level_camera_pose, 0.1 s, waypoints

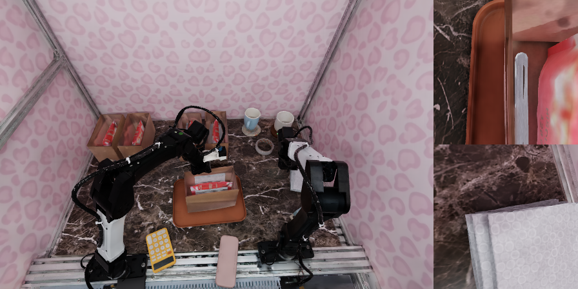R 356 794 490, 48 86 20, 86 -41 -31, 0. L -27 746 439, 44 90 0, 16 -8 -98, 4. Camera 881, 1 79 61, 100 -1 0
R589699373548586520586459469000 L493686360544590500516492402004

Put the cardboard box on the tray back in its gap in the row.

R589698373548585520586459469000 L485673362544589513536496407002
